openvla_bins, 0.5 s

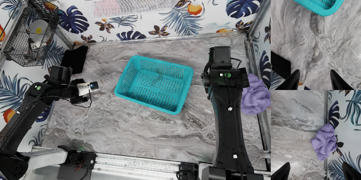R 351 -32 635, 61 -3 79, 77 -18 -61, 93. L -235 8 809, 35 1 93, 24 97 -10, 54. Camera 843, -24 -42 -88

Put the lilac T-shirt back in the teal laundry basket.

128 128 128 128 128 128 255 127 128 129 127 127 127 151
